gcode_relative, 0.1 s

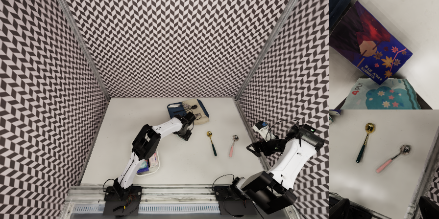R 183 -395 233, 44 20 -88, 38 -92 -2, 89. L 347 -49 31, 19 -13 -97, -55 -83 0, 63. Camera -113 69 885, 63 0 -77, 0 -100 -1

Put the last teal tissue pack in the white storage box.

T2 G91 G1 X-0.8 Y1.5 Z20.7 A0.0 B0.0 C0.0 S55.1
